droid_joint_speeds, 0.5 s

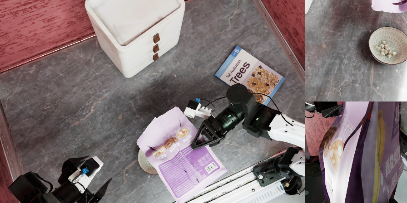R joints 29 80 38 18 -76 77, 187 -16 217, -27 96 -11, -13 -15 -98, 55. L joints 24 77 69 -83 48 91, 240 275 217, 28 -68 -68, -92 -39 1, 91. Camera 177 136 1018, 22 -11 -97, -40 -91 1

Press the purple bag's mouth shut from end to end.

[-0.26, -0.12, -0.07, 0.01, 0.04, -0.59, 0.84, 0.00, 0.00, 0.00, 0.00, 0.00, 0.00, 0.01]
